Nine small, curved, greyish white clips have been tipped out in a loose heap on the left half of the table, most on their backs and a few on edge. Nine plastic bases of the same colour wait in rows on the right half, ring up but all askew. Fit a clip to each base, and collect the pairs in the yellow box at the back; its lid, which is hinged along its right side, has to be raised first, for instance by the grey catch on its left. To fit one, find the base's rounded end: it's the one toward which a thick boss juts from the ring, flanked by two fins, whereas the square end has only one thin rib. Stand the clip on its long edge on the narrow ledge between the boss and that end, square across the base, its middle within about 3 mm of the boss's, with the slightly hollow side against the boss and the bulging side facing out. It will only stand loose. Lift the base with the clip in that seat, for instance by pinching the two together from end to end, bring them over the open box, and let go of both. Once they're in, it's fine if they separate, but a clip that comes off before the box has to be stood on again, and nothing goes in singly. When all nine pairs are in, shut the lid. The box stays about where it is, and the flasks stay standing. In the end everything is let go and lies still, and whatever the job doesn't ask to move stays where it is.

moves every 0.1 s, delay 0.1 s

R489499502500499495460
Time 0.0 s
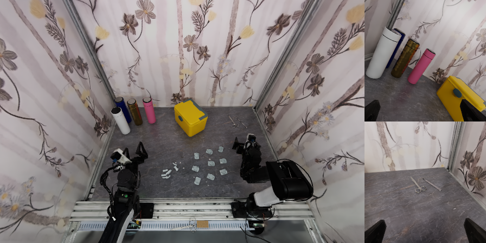C551 R601695377518518597598497483100 L439672352488491599585448505101

R477499503501497490460
R454496506502495479467
R441491510504494470488
R431482513508494462494
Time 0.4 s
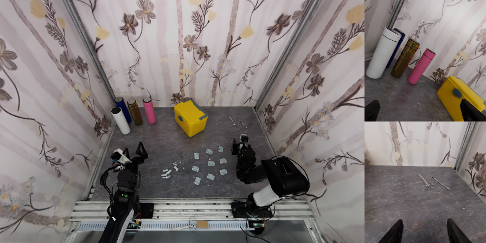C551 R590698378512520597599486491053 L439672352488491599585448505101

R430476515511496459500
R430475514512497457500
R430476514511498456500
R430478513510498455500
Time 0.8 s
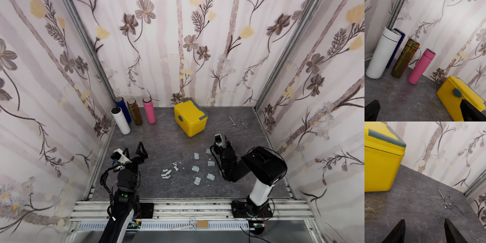C551 R562695382502510599586449503050 L439672352488491599585448505101

R429482513509497454500
R427488512507496452500
R425493511506495451500
R423502509505494448500
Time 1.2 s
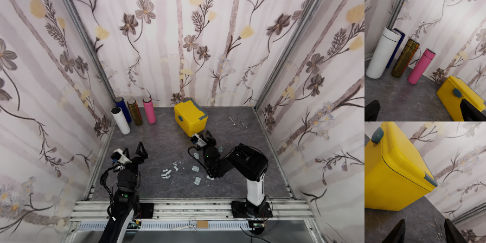C551 R536689386495500600556418502050 L439672352488491599585448505101

R421512508504493446500
R434516525502495454500
R446516543501497463500
R463512552500499476500
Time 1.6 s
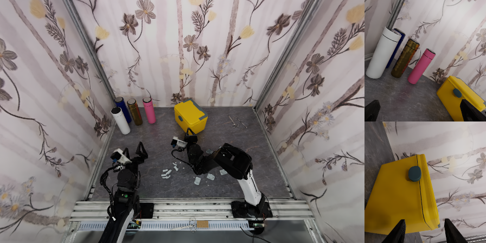C551 R510690391486498599516401500050 L439672352488491599585448505101

R475510553499500485500
R485512540498500490500
R487513528497499492500
R491512514497498494500
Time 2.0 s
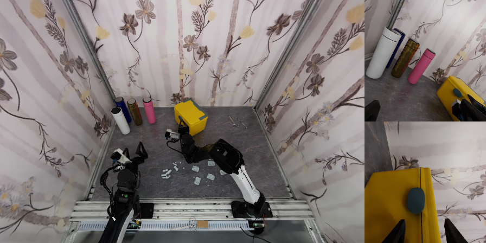C551 R502690406487498599504400498050 L439672352488491599585448505101

R494510507498499496500
R497508504499499497500
R498506504
R499504504
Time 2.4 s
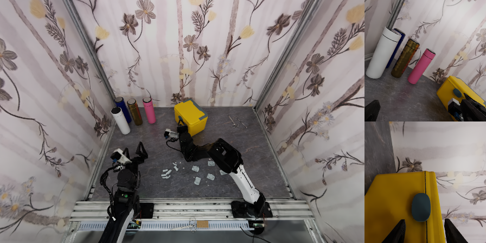C551 R500692408486500599501400500050 L439672352488491599585448505101

R499504504
R500503504
R500503503
hold
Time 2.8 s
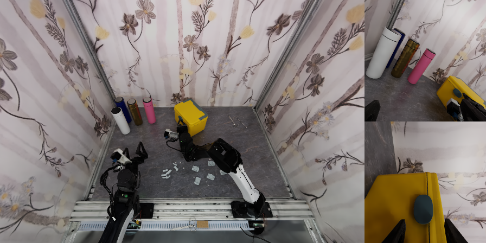C551 R500693409485501599499400500050 L439672352488491599585448505101

hold
hold
hold
R500499508500499501500 L507505498492501498460
R499499517500497501500 L514511496484501496460
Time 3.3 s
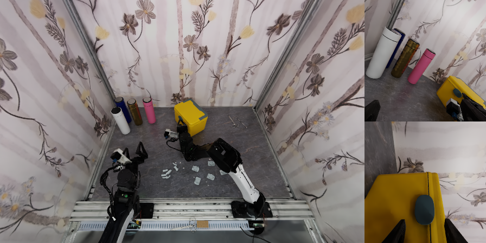C551 R500693409485501599499400500050 L439673352488492599585447506092

R500499523500496501500 L525518492469501492460
R501501523500496500500 L528525488458500490478
R499503513499497500500 L527538485448497490488
R496503504499497499500 L523552481442495492500
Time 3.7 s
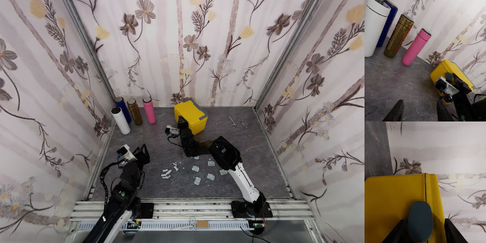C551 R501692416483499599500400499050 L452673351500518598581442511041

R496503499 L522557476441495493500
R498502499 L522552472442495491500
R498501499 L526545470443497489500
R498501499 L530540468443498487500
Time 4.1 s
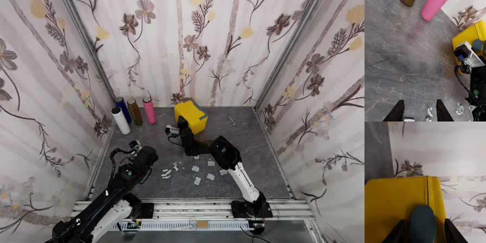C551 R500693417481500598499400500050 L462687349502568573577452543041

L535537466443499486500
L535535465443500486500
L536528465445501486500
L537525465446501486500
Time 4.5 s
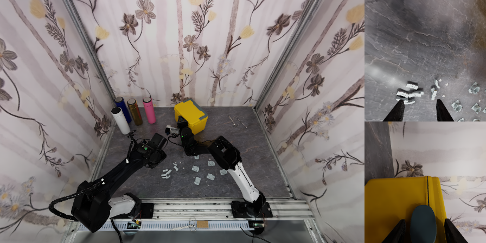C551 R500693417481500598499400500050 L474700344512596525573474564041

L530523468455501488500
L523522470463500490500
L511518476476500494500
L504515483485500496500
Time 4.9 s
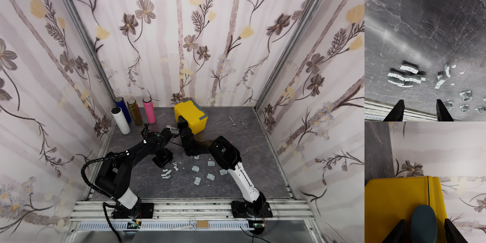C551 R500693417481500598499400500050 L483710338522596485572494569041

L500508489492500498500
L497505491494499500500
L496504490494500501500
L495503490494500501500
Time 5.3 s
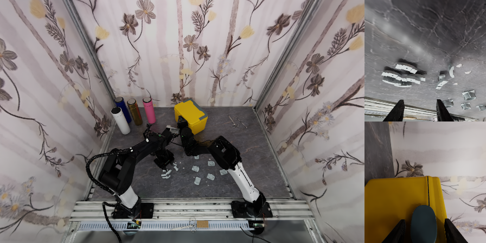C551 R500693417481500598499400500050 L485712337526595480572495570041

L495504490494500502500
L494504490494500502500
L494503490494499502500
L495501491495500502500
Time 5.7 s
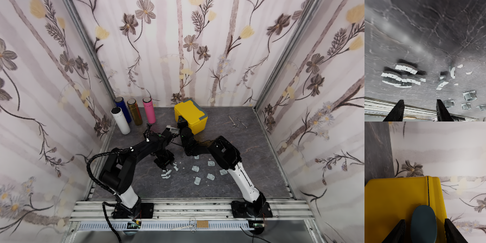C551 R500693417481500598499400500050 L485713337526594479572496570041

L497500493497500501500
L498500496
hold
hold
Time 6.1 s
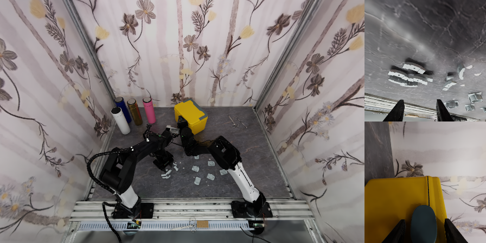C551 R500693417481500598499400500050 L484713335525594476572499570041

hold
hold
L498503502504502496500
L497507504507503493500
L496509507511505489500
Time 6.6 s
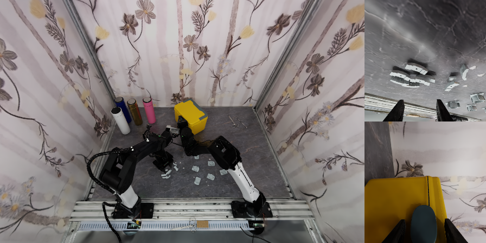C551 R500693417481500598499400500050 L483714334525593474572500569041

L499506514516507486500
L503505517516506487500
L505506517514505490500
L507507516511504493500
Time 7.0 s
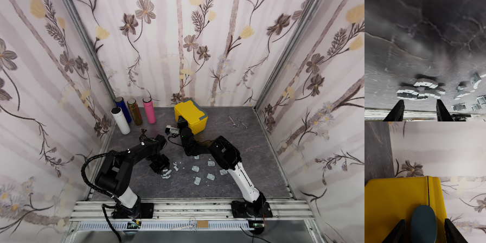C551 R500693417481500598499400500050 L480719333532592479574489567041

L507507514509503495500
L506504513507502496500
L505502511506501497500
L504501509504500498500
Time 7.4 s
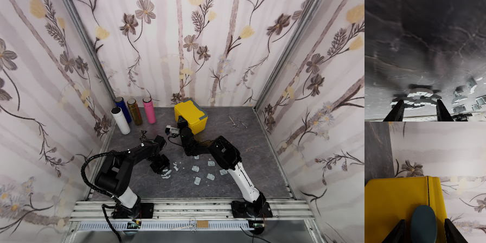C551 R500693417481500598499400500050 L481721335535592483575483564041

L504501507504500498500
L504500507503500498500
L504500506503500499500
L503499506
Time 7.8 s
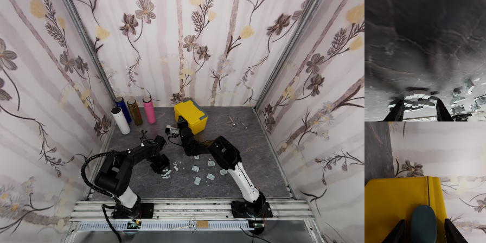C551 R500693417481500598499400500050 L481721336536592484575482564041

L502499504
L502500503
L501499502
hold
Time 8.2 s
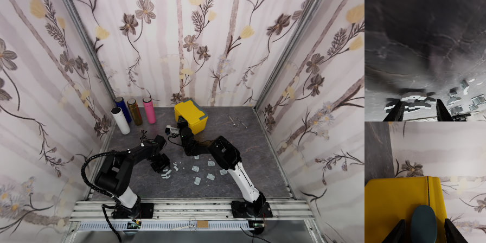C551 R500693417481500598499400500050 L481721337536592486575480563041

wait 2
L502500498
L504500496
L505500495
L506500493
L503500494
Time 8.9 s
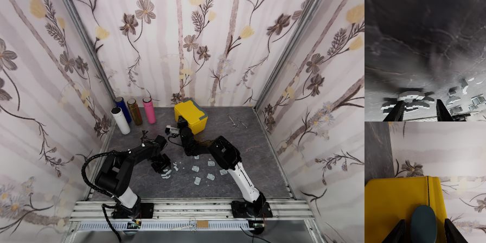C551 R500693417481500598499400500050 L483721336536592486575480563041

L501500496
L499499497
L499499498
L499499498
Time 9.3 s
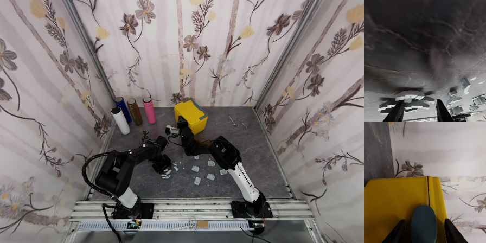C551 R500693417481500598499400500050 L483721336536592485575481564041

L499499498
L499499498
L500498499
hold
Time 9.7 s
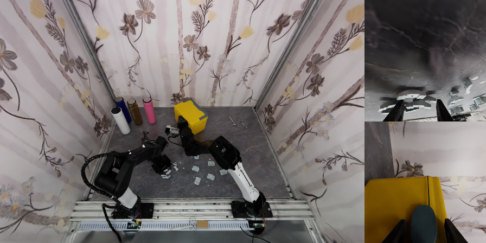C551 R500693417481500598499400500050 L483721335536592486574480564041

hold
hold
hold
R500500500500500501474 L499500500500501500483
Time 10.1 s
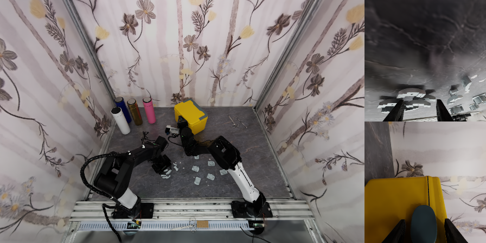C551 R500693417481500598499400500050 L483721335536592486574480564041

R501500500500500501474 L500500500500501500483
R500500500500500500485 L500500500500501500491
R500500500500500500493
R500499500500500500493
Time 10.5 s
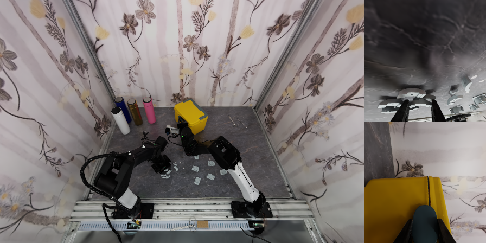C551 R500693417481500598499400500032 L483721335536592486575480564028

R500499500500500500493
L500500500500501500506
hold
R500489500496500506490 L500490500
R499479501492499512490 L501481500500499499500
R501465502486499520490 L501473503504505500500
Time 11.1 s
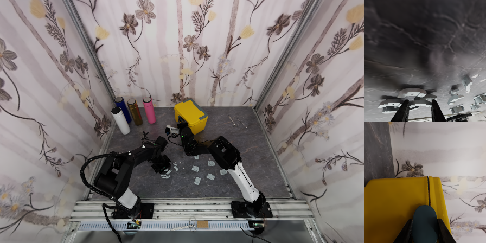C551 R500692417481501598500400501032 L483720335536592486575481563028

R503454502481499526490 L502468507508511501500
R507449504479498530490 L503475511516523503500
R511449506478498530490 L503485513521533506500
R515450508478497530490 L502491514525539507500
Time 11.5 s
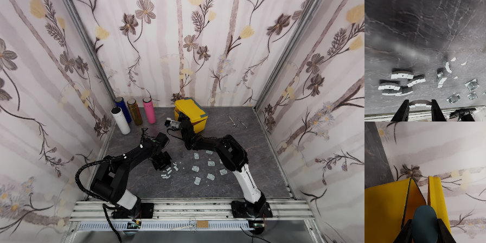C551 R501681418481512597523404516032 L484713337534594491583475550028

R518451509478497530490 L502492519528542507500
R522454511478497530490 L503491524531544506500
R525456511477497529490 L505490528533545505500
R528459511477497529490 L506490529534546505500
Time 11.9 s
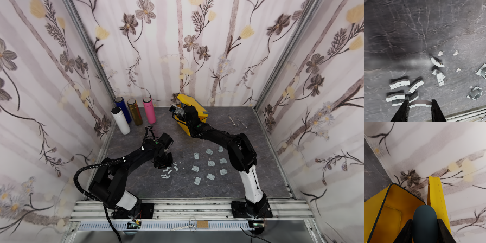C551 R506668424475524594549420534032 L485712339526597501596474507028

R530462511477497529490 L506492528534546505500
R532466511477497529490 L505495528533546501500
R533469511477496528490 L506496529532546496500
R533474512478496528490 L508497531529546487500
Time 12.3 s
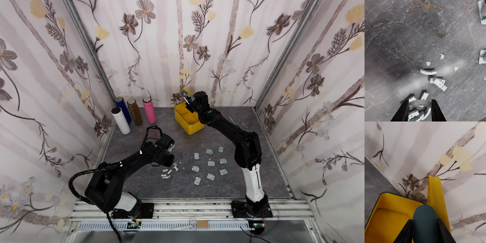C551 R515657431466534588570447548032 L486711344527595517589482458028

R532479514479496527490 L510496533527546479500
R530484516480495527490 L514495532525548473500
R530487517480495527490 L519496528524550470500
R524491512483496522490 L521498523523551469500
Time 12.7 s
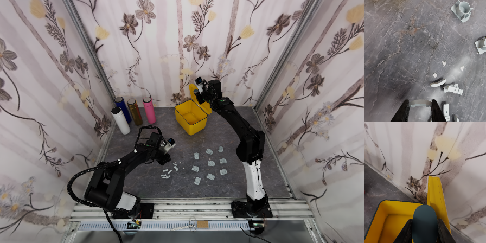C551 R527651439455540580580480556032 L484713352548585520563483424028

R518494507486496518490 L521495521524552467500
R507496500491497511490 L521488523525550466500
R501497496495497506490 L519485523525548465500
R498497493497497503490 L515494512520539470500
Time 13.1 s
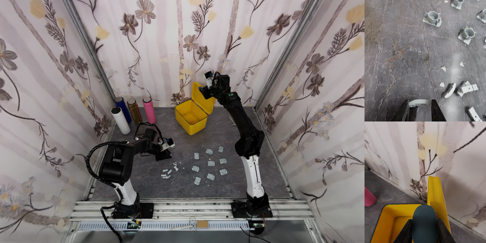C551 R535650444448541575582500557032 L486716360574568503518486403028

R497497493498497501490 L511505502514530475500
R496497493498497501490 L507509493508519482500
R496497493498497501490 L504508494504510487500
R497497494499497501490 L503505498503504491500
